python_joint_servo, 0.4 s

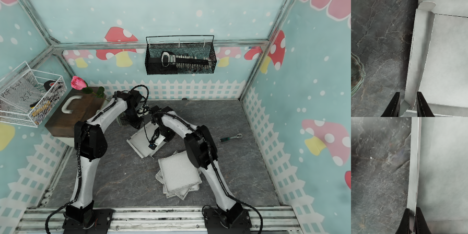R joints 37 138 119 -69 0 -106, 381 -21 35, 2 2 -100, 62 78 3, 7. L joints -19 138 128 -77 0 19, 452 154 71, 3 -1 -100, -60 -80 -1, 20. Camera -53 -79 796, 62 0 -78, 0 -100 0
right.servo_j([0.649, 2.411, 2.081, -1.211, -0.003, -1.842])
right.gripper.move(0.007)
left.servo_j([-0.327, 2.409, 2.232, -1.352, 0.002, 0.325])
left.gripper.move(0.020)

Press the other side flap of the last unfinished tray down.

right.servo_j([0.677, 2.464, 2.147, -1.258, 0.001, -1.892])
right.gripper.move(0.003)
